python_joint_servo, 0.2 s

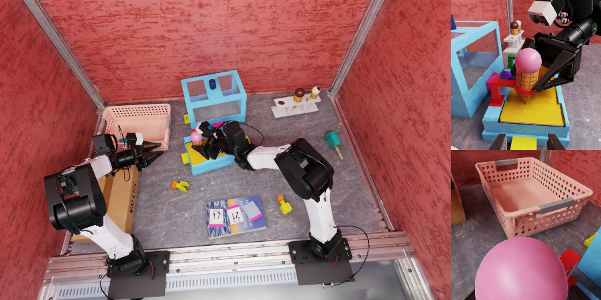R joints 38 120 68 33 -24 -9, 407 91 118, 45 84 -30, 89 -46 4, 59. L joints 16 102 53 -11 83 59, 359 233 151, 33 -94 -11, -94 -33 -1, 29. Camera -119 4 887, 53 -1 -85, -6 -100 -2
right.servo_j([0.660, 2.090, 1.183, 0.583, -0.412, -0.149])
right.gripper.move(0.059)
left.servo_j([0.285, 1.774, 0.926, -0.195, 1.446, 1.038])
left.gripper.move(0.029)

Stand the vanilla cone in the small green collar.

right.servo_j([0.670, 1.983, 1.218, 0.446, -0.393, -0.142])
right.gripper.move(0.060)
left.gripper.move(0.030)
